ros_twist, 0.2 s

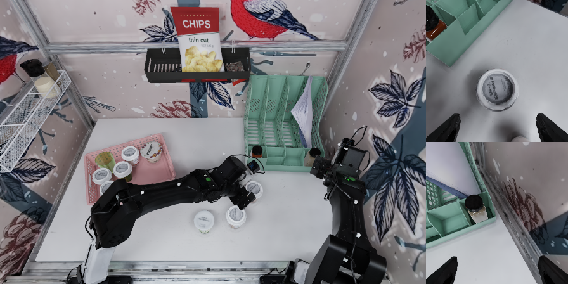R 331 -471 187, 66 -34 -67, -45 -89 0, 85. L 294 -173 114, 34 -58 -74, -86 -51 1, 84. Camera -124 -59 875, 64 0 -76, 0 -100 -1

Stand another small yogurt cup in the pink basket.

right_twist: {linear: {x: 0.000, y: 0.000, z: 0.000}, angular: {x: 0.00, y: 0.00, z: 0.00}}
right_gripper: {position: 0.085}
left_twist: {linear: {x: 0.003, y: 0.003, z: -0.003}, angular: {x: -0.01, y: 0.00, z: 0.00}}
left_gripper: {position: 0.085}
